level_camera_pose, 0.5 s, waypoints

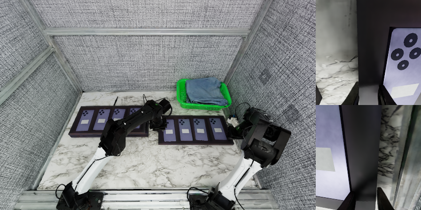R 449 772 378, -15 99 6, 99 15 -1, 31. L 15 774 430, 16 99 0, 99 -16 3, 29. Camera 800, 0 77 64, 100 0 0
R612693344485599506599515499031 L504694357516599500599484503029

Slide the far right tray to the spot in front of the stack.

R610690315487599500599513499019 L498691329507600499600493504018
